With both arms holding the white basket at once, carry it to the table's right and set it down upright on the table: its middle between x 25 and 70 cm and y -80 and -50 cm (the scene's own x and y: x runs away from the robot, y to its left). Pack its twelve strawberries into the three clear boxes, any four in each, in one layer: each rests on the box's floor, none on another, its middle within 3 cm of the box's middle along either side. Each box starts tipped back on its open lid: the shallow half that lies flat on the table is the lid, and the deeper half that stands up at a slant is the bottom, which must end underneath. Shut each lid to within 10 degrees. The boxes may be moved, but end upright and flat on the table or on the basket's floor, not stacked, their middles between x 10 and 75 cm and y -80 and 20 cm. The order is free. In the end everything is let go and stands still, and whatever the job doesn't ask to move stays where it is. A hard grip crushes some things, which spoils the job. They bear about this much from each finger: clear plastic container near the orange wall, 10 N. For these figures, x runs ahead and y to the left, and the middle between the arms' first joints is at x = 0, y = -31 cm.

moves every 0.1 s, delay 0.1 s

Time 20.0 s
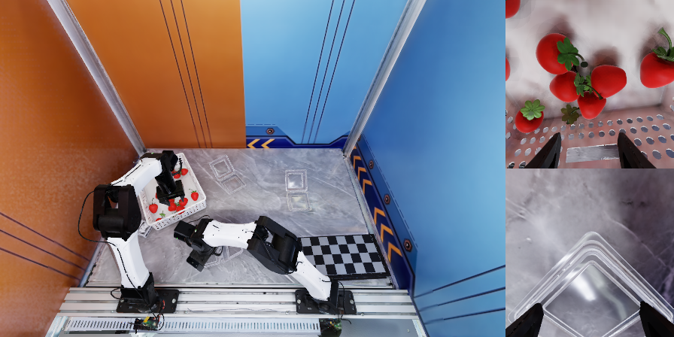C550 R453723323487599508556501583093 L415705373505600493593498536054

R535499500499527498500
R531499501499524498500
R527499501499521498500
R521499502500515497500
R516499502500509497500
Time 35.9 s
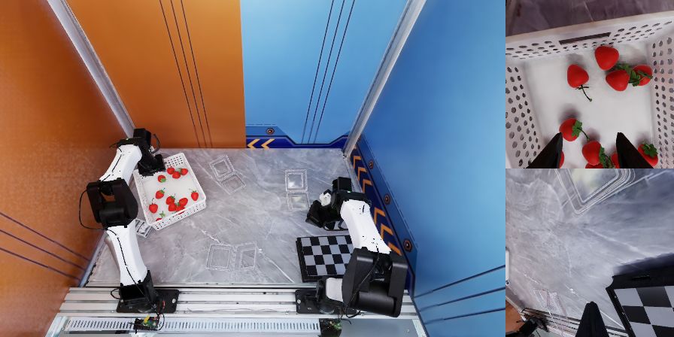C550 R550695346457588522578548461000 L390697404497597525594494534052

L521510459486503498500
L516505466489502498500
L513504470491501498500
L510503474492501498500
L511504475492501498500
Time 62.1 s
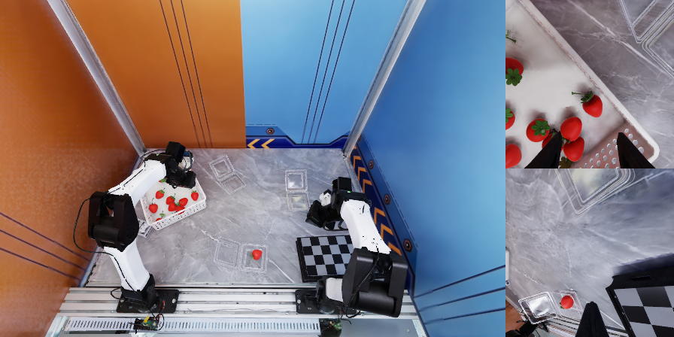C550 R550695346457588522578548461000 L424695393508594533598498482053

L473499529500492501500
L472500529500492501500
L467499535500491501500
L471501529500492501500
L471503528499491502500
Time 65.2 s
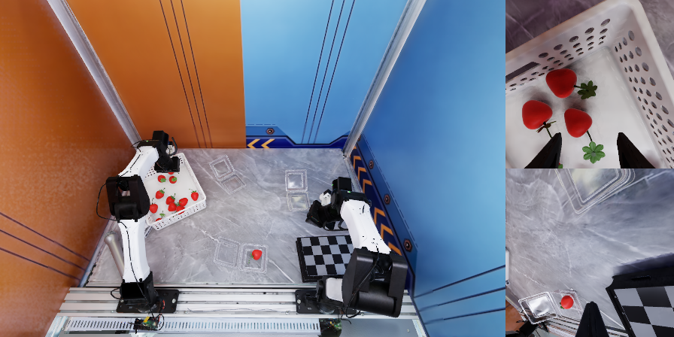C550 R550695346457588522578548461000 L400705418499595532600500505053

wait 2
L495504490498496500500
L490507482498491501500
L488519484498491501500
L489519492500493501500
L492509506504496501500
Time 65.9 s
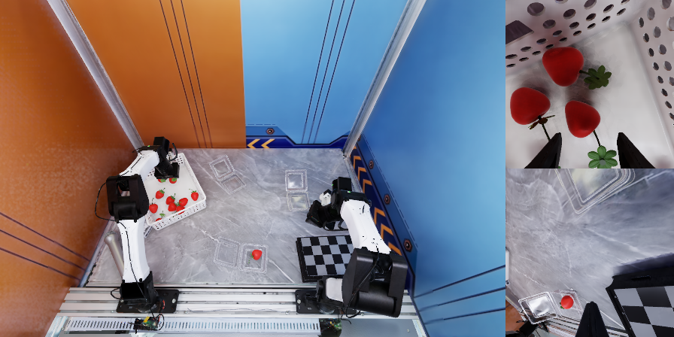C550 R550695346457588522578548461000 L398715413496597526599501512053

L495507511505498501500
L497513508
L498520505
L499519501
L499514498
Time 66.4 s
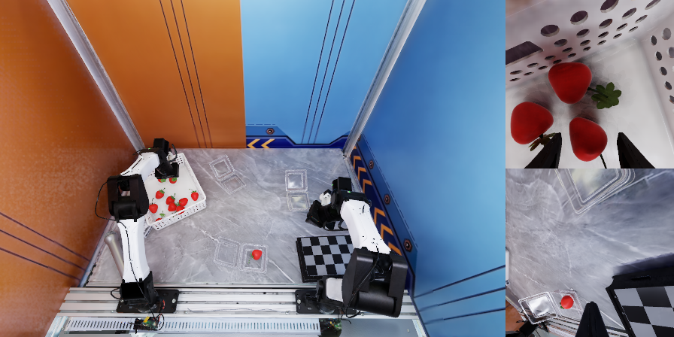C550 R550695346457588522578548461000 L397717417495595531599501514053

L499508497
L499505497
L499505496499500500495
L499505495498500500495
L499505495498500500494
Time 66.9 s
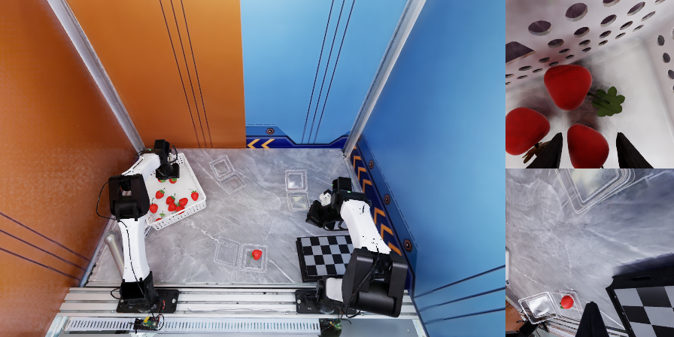C550 R550695346457588522578548461000 L396718417495595531599501514049

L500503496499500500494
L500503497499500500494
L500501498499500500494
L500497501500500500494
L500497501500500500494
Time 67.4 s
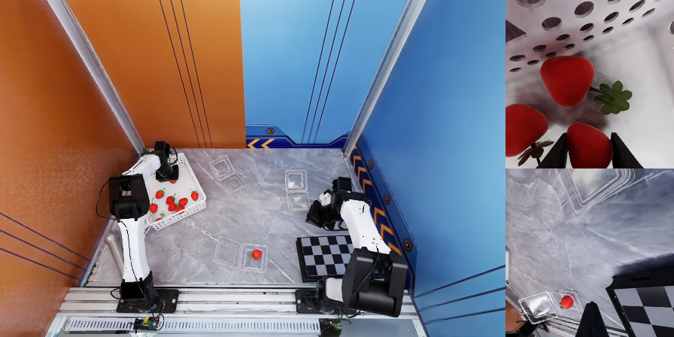C550 R550695346457588522578548461000 L396720416495595530599501514039

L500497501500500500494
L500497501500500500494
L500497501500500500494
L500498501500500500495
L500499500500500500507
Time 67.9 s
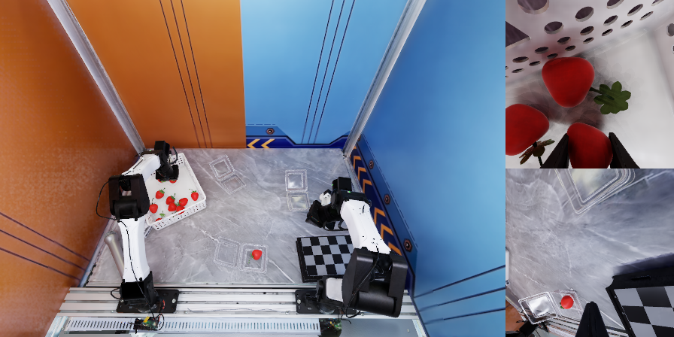C550 R550695346457588522578548461000 L396719416495595530599501514036

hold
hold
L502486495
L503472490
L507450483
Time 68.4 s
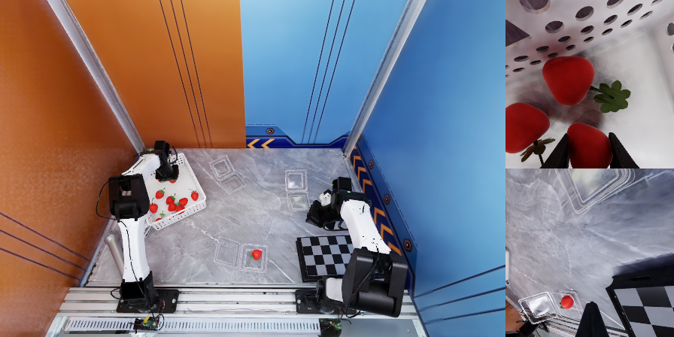C550 R550695346457588522578548461000 L396719415495596528599501514036

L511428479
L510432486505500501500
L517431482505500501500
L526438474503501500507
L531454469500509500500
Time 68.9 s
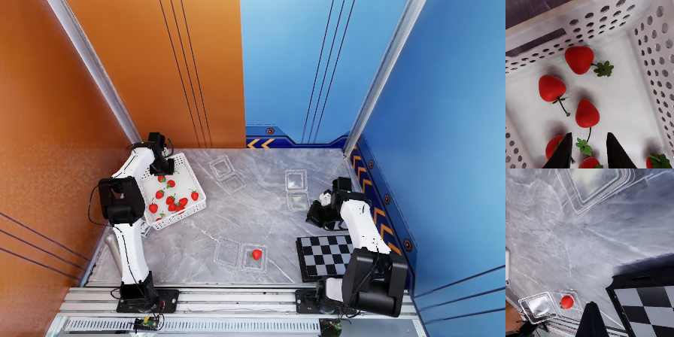C550 R550695346457588522578548461000 L399700409494595529599502515032

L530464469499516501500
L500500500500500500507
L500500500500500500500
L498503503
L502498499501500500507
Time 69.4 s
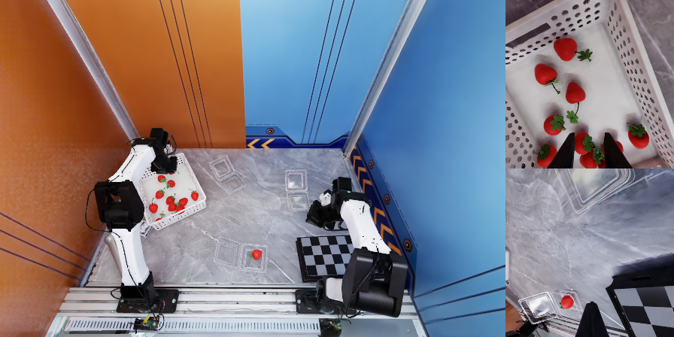C550 R550695346457588522578548461000 L404693405495595530600502509028

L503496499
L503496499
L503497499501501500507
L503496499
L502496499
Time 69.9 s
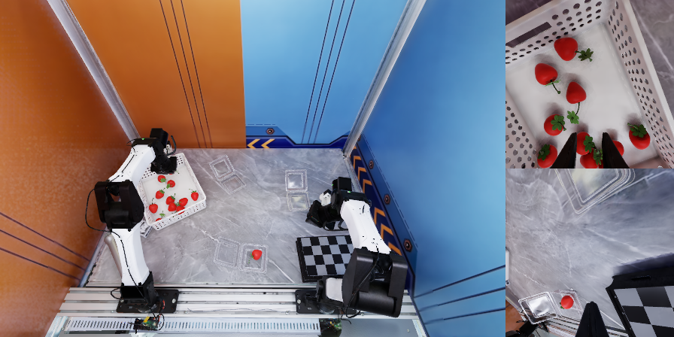C550 R550695346457588522578548461000 L404693405495595530600502509023

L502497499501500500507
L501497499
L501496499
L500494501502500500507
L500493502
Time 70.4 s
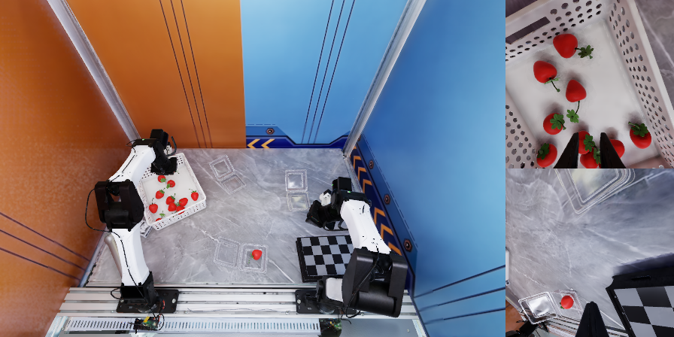C550 R550695346457588522578548461000 L404694405495596529600502510020

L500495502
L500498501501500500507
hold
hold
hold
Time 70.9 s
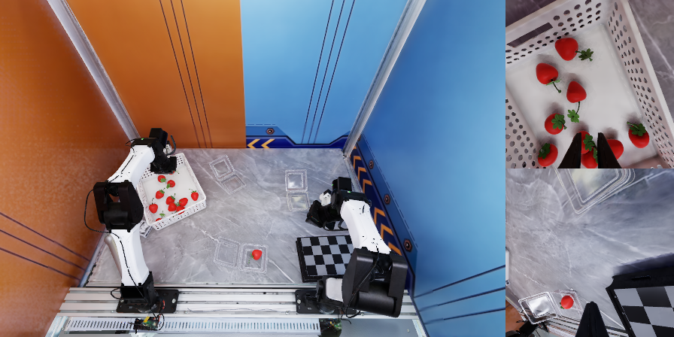C550 R550695346457588522578548461000 L404693405495595530600502510016

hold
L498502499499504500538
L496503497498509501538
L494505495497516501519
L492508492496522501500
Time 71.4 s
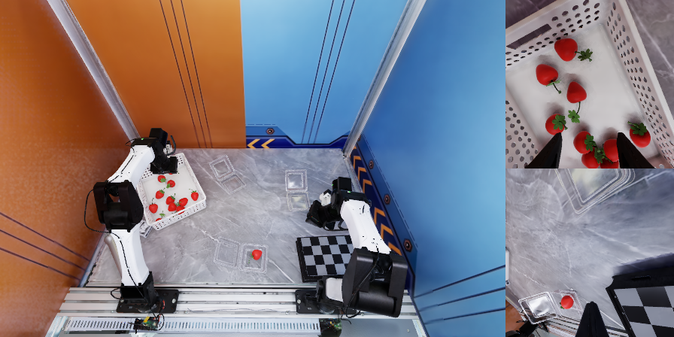C550 R550695346457588522578548461000 L403693405495595530600504504053

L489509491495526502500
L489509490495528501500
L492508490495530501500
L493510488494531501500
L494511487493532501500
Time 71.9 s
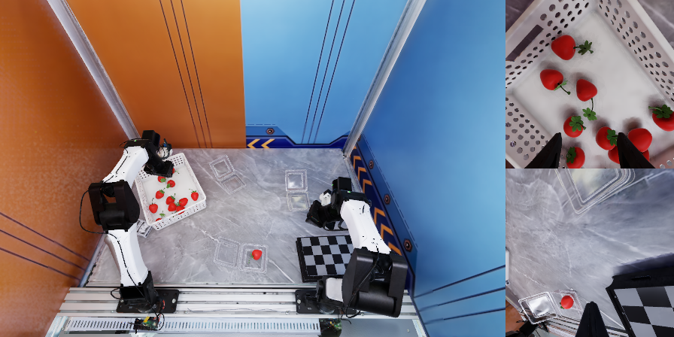C550 R550695346457588522578548461000 L397695402500596527597507475053

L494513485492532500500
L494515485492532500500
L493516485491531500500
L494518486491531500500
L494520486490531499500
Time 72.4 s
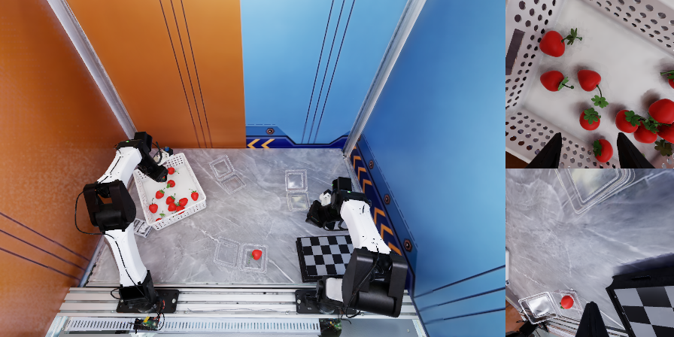C550 R550695346457588522578548461000 L392696398503598522582510444053

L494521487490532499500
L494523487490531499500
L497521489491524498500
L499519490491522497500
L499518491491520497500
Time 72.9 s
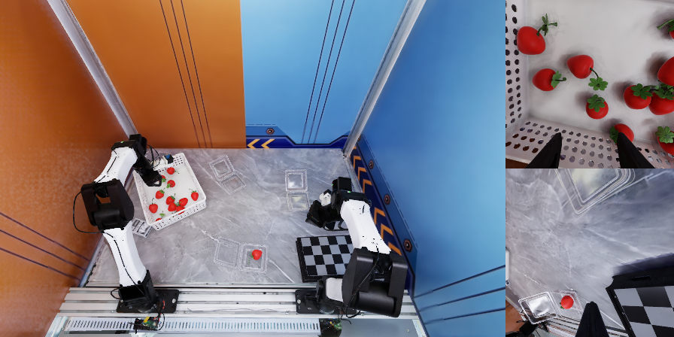C550 R550695346457588522578548461000 L388698395505599515561509421053

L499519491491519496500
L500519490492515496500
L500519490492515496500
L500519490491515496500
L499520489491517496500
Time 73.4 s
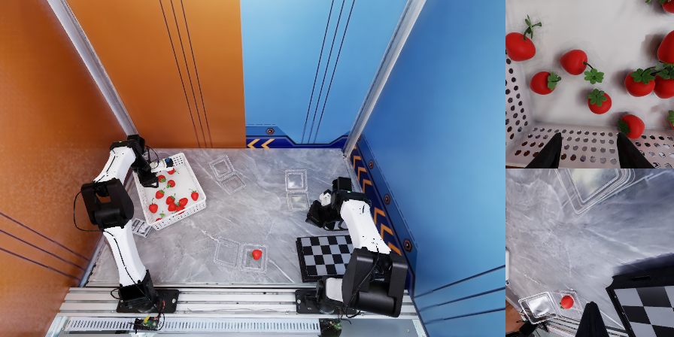C550 R550695346457588522578548461000 L386699395505599512546508411053

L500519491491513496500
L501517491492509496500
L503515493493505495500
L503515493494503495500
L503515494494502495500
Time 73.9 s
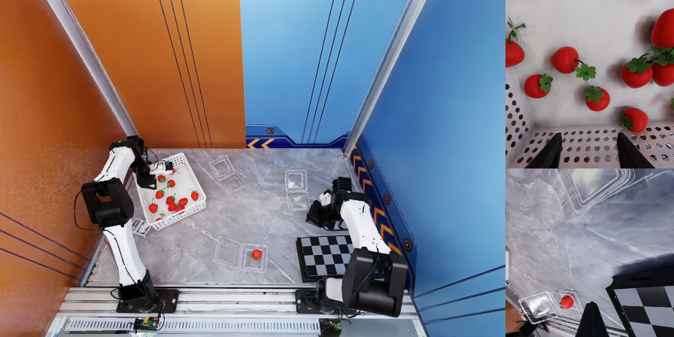C550 R550695346457588522578548461000 L385700394505599509537506407053

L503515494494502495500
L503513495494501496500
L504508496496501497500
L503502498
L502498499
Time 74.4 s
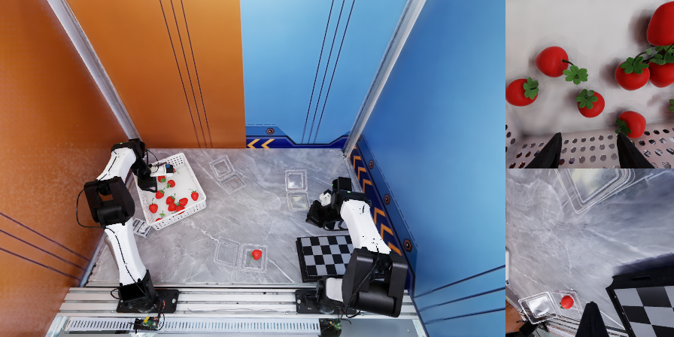C550 R550695346457588522578548461000 L385704392509600503536499407053

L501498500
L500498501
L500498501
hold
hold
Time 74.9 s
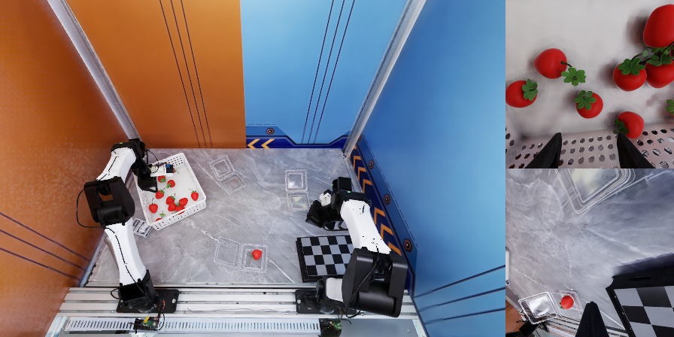C550 R550695346457588522578548461000 L386704392510600503536499407053

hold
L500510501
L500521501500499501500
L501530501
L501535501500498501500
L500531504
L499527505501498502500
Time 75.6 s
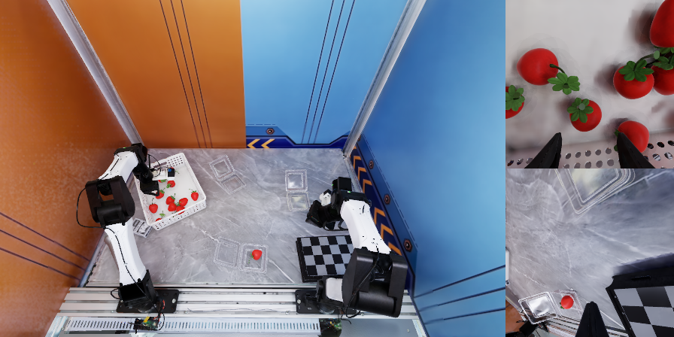C550 R550695346457588522578548461000 L386711391510599502536498407053

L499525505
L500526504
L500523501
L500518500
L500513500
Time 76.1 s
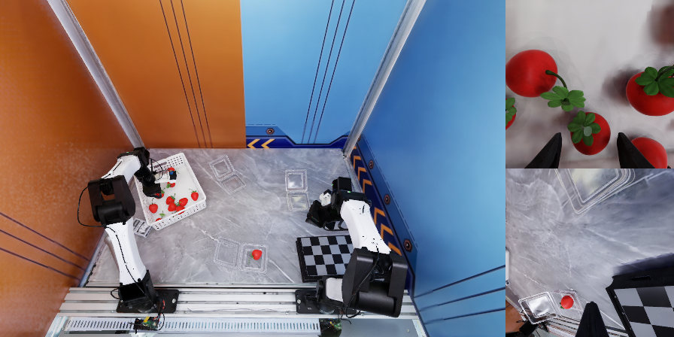C550 R550695346457588522578548461000 L386716392510599503537500407053

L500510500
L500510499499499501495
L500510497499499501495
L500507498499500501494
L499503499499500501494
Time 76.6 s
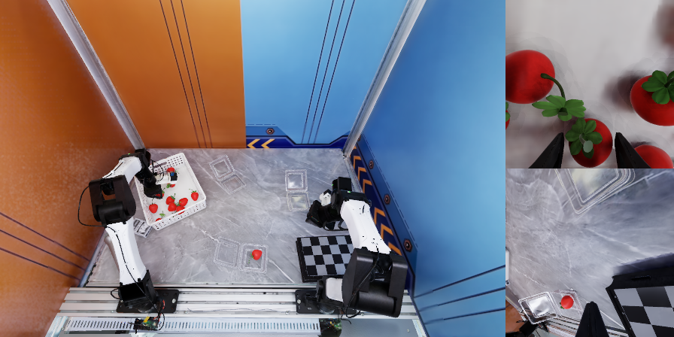C550 R550695346457588522578548461000 L386719392509600503538499407047

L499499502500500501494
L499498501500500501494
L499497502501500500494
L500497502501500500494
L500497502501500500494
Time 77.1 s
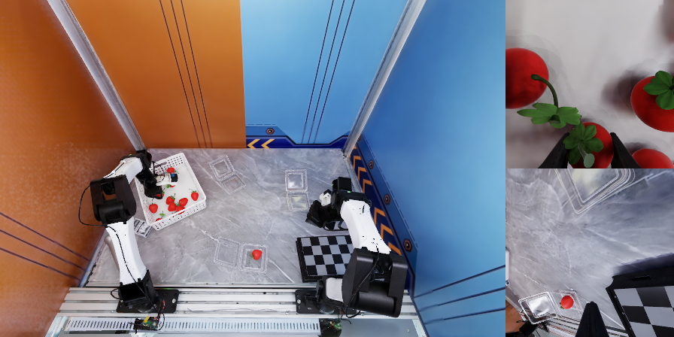C550 R550695346457588522578548461000 L386720392508600502538499407037

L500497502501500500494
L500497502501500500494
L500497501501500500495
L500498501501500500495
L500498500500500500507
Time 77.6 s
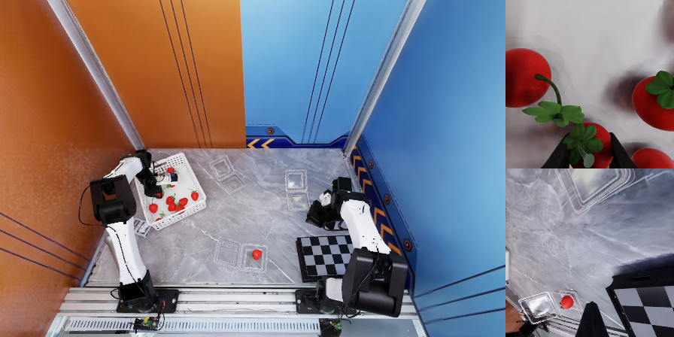C550 R550695346457588522578548461000 L386720392508600503538499407035

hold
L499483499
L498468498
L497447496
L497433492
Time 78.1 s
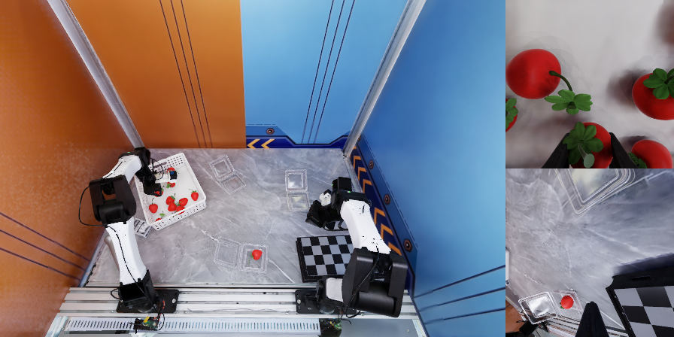C550 R550695346457588522578548461000 L385713394508600504538501407035

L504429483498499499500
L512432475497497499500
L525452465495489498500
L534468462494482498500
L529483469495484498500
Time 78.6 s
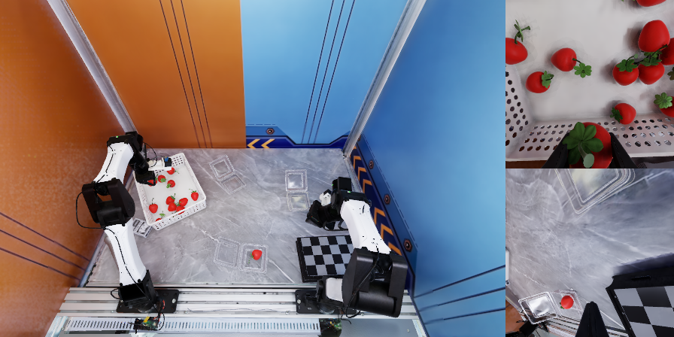C550 R550695346457588522578548461000 L389692390507600505544501410035

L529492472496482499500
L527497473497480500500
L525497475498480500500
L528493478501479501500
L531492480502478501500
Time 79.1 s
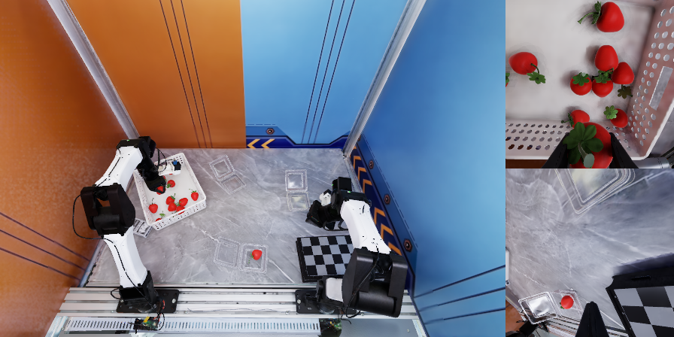C550 R550695346457588522578548461000 L403691379508600499561494421035

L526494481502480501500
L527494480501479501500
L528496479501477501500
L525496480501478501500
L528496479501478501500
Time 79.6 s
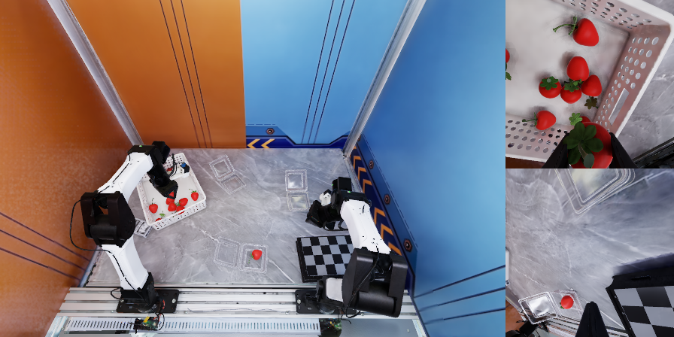C550 R550695346457588522578548461000 L416691370507600499577494437035

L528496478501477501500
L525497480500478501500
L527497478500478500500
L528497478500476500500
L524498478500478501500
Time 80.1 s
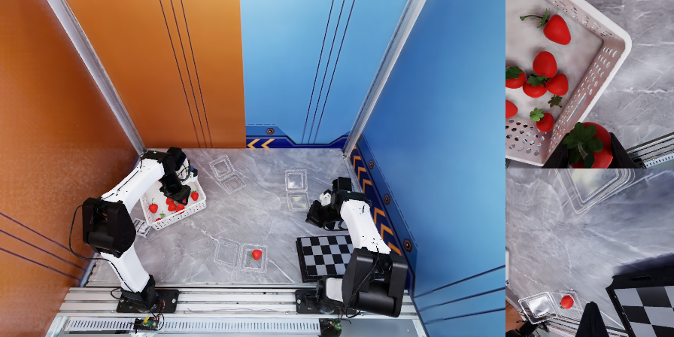C550 R550695346457588522578548461000 L429691362506600498590494456035

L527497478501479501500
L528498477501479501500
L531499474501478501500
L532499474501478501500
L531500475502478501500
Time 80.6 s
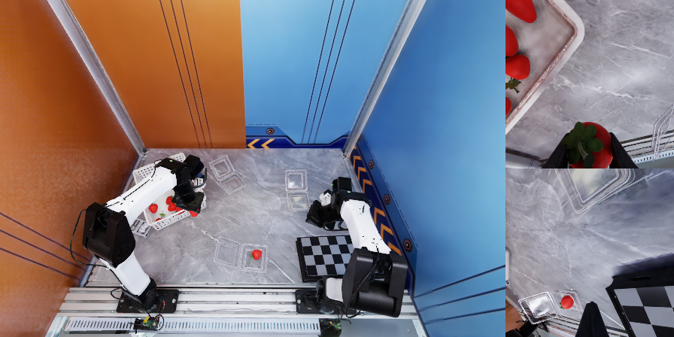C550 R550695346457588522578548461000 L444691352506600497597494476035

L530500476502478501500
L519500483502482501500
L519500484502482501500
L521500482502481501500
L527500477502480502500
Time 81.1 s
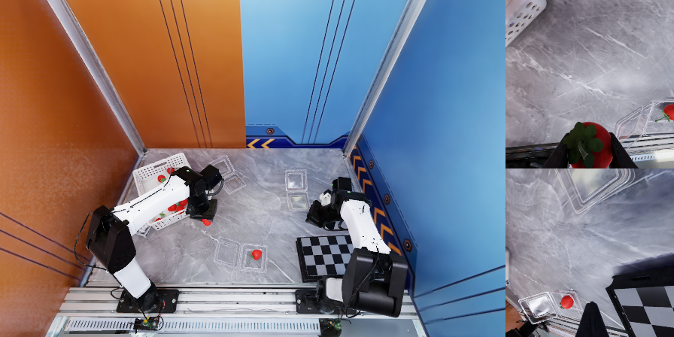C550 R550695346457588522578548461000 L456691344505600498600495495035

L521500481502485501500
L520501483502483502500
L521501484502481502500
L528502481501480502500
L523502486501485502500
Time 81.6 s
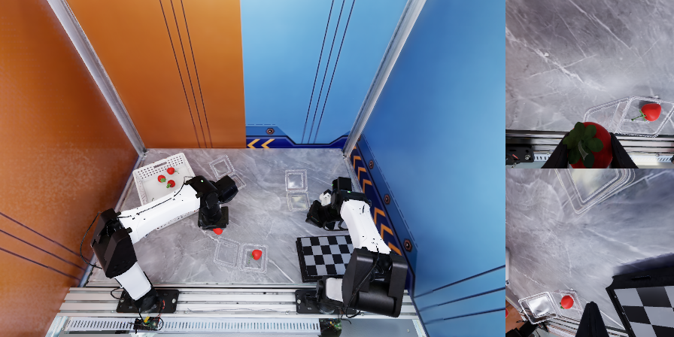C550 R550695346457588522578548461000 L469691334505600499599495511035

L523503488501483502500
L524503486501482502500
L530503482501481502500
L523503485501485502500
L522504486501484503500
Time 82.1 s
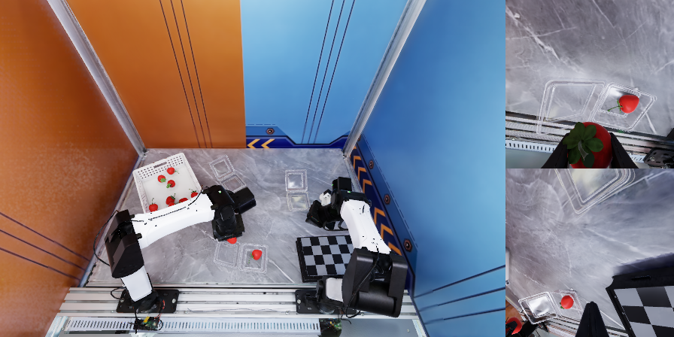C550 R550695346457588522578548461000 L482692325505600499596495526035

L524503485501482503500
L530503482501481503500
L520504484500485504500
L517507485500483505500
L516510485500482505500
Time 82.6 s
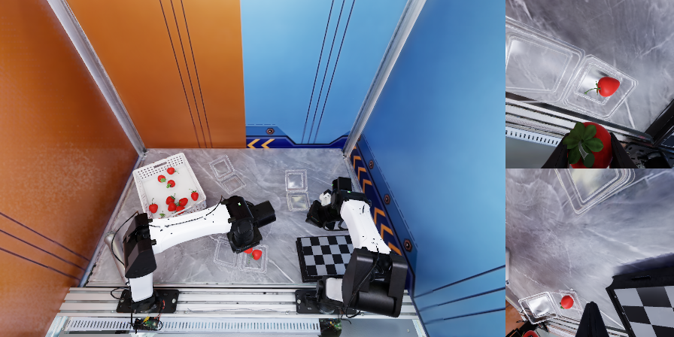C550 R550695346457588522578548461000 L494692318506600500590495542035

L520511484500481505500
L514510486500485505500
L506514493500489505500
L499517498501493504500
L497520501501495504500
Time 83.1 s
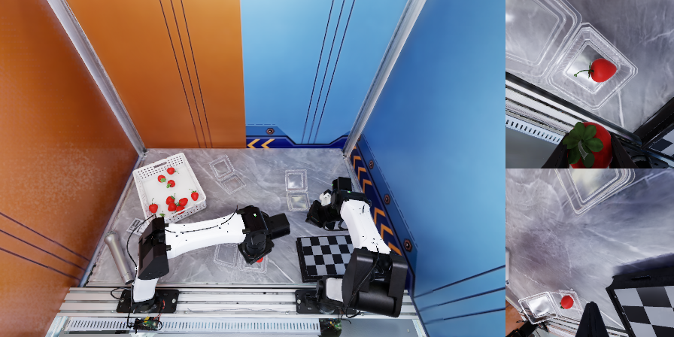C550 R550695346457588522578548461000 L502696313504600499583497556035

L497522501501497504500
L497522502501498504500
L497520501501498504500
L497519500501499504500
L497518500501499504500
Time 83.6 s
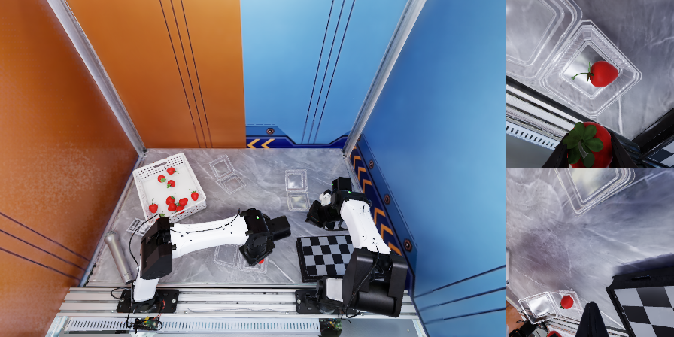C550 R550695346457588522578548461000 L503700313504600499581497558035

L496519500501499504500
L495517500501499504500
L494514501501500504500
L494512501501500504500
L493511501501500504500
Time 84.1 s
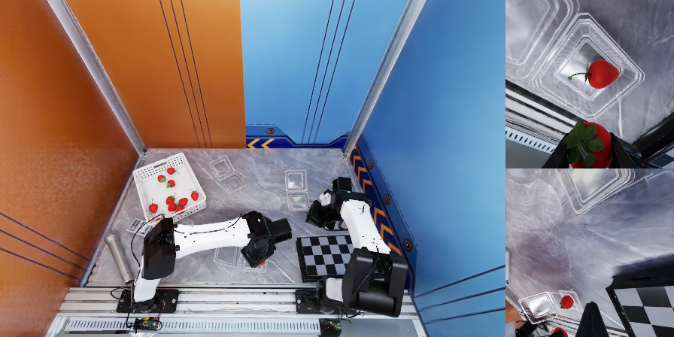C550 R550695346457588522578548461000 L504702313505600500581497559035

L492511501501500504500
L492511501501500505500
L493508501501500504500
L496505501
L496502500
